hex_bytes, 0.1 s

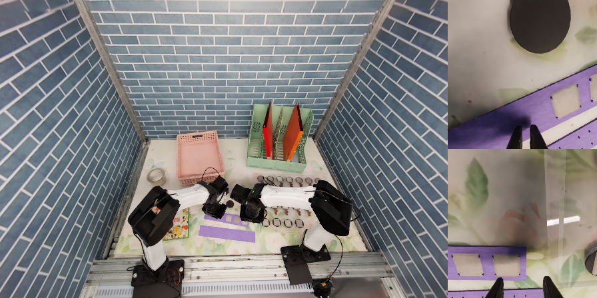R 129 856 317, -1 100 -1, 99 1 -17, 36. L -15 870 340, 25 97 -6, 85 -25 -47, 8. Camera 891, 1 75 66, 100 -1 0

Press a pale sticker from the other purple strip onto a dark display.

7FA7E78277F57F680E9BB8007FE80C800800800FFF
